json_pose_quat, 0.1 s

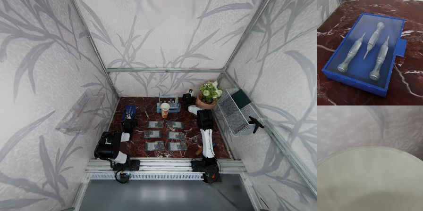R 662 -283 125, 90 -36 -26, -37 -93 0, 78. L 370 339 80, 85 28 -44, 29 -96 -5, 94. Camera -111 53 895, 63 1 -77, 1 -100 0
{"right": {"position": [0.662, -0.283, 0.125], "rotation": [0.116, 0.778, -0.150, 0.599], "gripper": 0.078}, "left": {"position": [0.370, 0.339, 0.080], "rotation": [0.099, -0.842, -0.110, -0.519], "gripper": 0.094}}

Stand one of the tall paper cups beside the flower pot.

{"right": {"gripper": 0.094}}
